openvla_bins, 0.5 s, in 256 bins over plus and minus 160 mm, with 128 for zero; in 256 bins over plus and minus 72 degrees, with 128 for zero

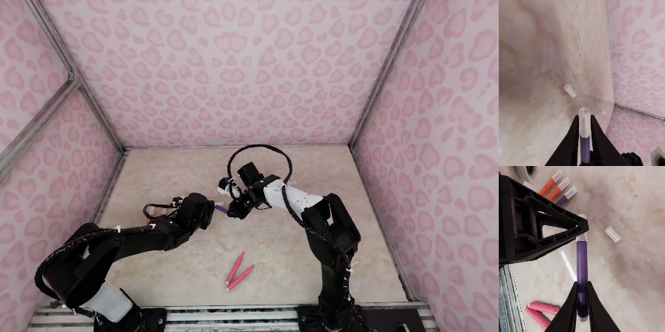R -67 172 890, -59 50 63, 47 -42 78, 14. L -145 147 912, 25 -21 95, 29 -92 -28, 18. Camera 881, -1 -64 -77

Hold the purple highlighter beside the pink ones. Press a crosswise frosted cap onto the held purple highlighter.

138 135 124 127 129 128 24 108 128 115 127 128 129 84
